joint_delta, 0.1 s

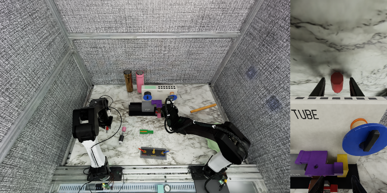R joints 43 93 50 10 38 23, 387 -93 153, 91 -1 -42, -2 -100 -1, 41. L joints 7 113 72 -62 -1 7, 296 345 17, -20 0 -98, -1 -100 1, 38. Camera -118 64 887, 63 0 -78, -1 -100 -1

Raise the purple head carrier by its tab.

R500500500500500500501 L499482535450500500501
